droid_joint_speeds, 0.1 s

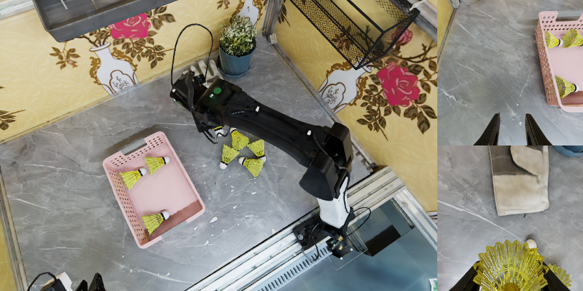R joints 26 123 112 -67 19 32, 439 -146 131, 34 -21 -92, -17 -97 16, 60. L joints 1 24 36 -54 0 0, 185 303 173, 74 0 -67, 0 -100 0, 30. Camera 155 -3 754, 29 -17 -94, -48 -88 1

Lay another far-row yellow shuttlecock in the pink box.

[0.00, -0.02, -0.05, 0.04, -0.01, -0.03, 0.39, 0.00, 0.00, 0.00, 0.00, 0.00, 0.00, 0.68]
